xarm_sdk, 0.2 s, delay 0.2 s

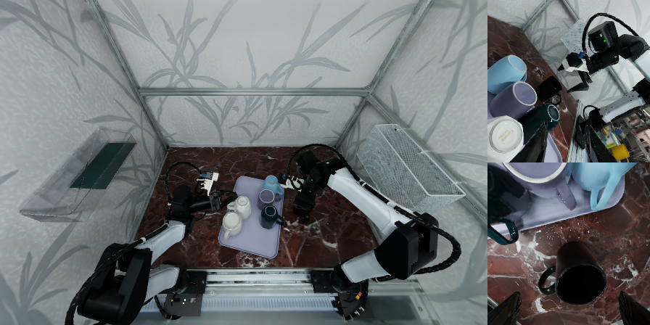R 288 -191 155, 12 3 -99, 89 -45 10, 93. L 263 101 217, 27 -96 -2, -60 -18 78, 37. Camera -49 60 799, 64 0 -77, 0 -100 0
right.set_servo_cartesian([288.4, -191.2, 155.0, 174.3, -4.7, 63.3])
right.set_gripper_position(845)
left.set_servo_cartesian([263.4, 100.7, 216.8, 91.8, -38.7, 14.3])
left.set_gripper_position(332)

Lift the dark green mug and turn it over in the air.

right.set_servo_cartesian([269.3, -156.6, 156.2, 174.7, -10.8, 54.0])
right.set_gripper_position(850)
left.set_servo_cartesian([263.4, 100.7, 217.1, 91.7, -38.7, 14.3])
left.set_gripper_position(328)
